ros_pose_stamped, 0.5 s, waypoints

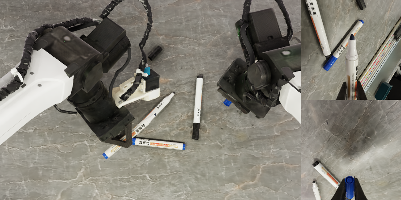R 348 -154 49, 5 12 -99, -52 -84 -13, 13. L 235 54 85, -41 -42 -81, -56 -59 59, 13. Camera 163 -5 751, 22 2 -98, 11 -99 0
right_pose: {position: {x: 0.3479, y: -0.1537, z: 0.0489}, orientation: {x: -0.960, y: 0.272, z: -0.009, w: 0.064}}
right_gripper: {position: 0.0134}
left_pose: {position: {x: 0.2349, y: 0.0536, z: 0.0851}, orientation: {x: 0.883, y: -0.353, z: -0.115, w: 0.286}}
left_gripper: {position: 0.0129}

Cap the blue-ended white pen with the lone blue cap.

right_pose: {position: {x: 0.3370, y: -0.0914, z: 0.0762}, orientation: {x: -0.900, y: 0.315, z: -0.098, w: 0.283}}
right_gripper: {position: 0.0000}
left_pose: {position: {x: 0.2349, y: 0.0540, z: 0.0849}, orientation: {x: 0.883, y: -0.353, z: -0.115, w: 0.286}}
left_gripper: {position: 0.0000}
